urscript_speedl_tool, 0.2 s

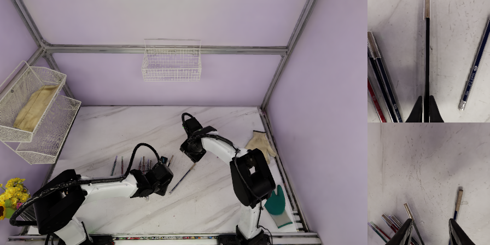R 35 823 476, -21 95 22, 75 30 -59, 46. L -94 867 356, 14 89 44, 94 3 -34, 5. Camera 906, 1 78 63, 100 -1 0

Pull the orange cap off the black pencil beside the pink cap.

speedl(in_tool([0.000, 0.000, 0.000, 0.00, 0.00, 0.00]), a=5) # right
rq_move(127) # right
speedl(in_tool([0.030, 0.053, 0.038, -0.27, -0.03, 0.53]), a=5) # left
rq_move(254) # left
